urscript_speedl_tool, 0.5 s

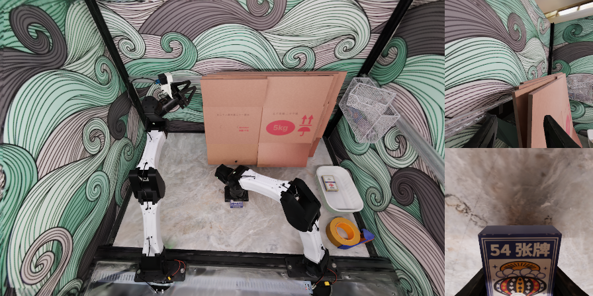R 47 865 396, 2 99 11, 100 -2 1, 61. L -143 446 708, 79 -35 50, 53 -3 -85, 50. Camera 911, -2 77 64, 100 2 0

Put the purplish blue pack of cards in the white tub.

speedl(in_tool([0.008, 0.113, -0.054, 0.01, 0.02, 0.02]), a=5) # right
rq_move(113) # right
speedl(in_tool([0.000, 0.000, 0.000, 0.00, 0.00, 0.00]), a=5) # left
rq_move(114) # left
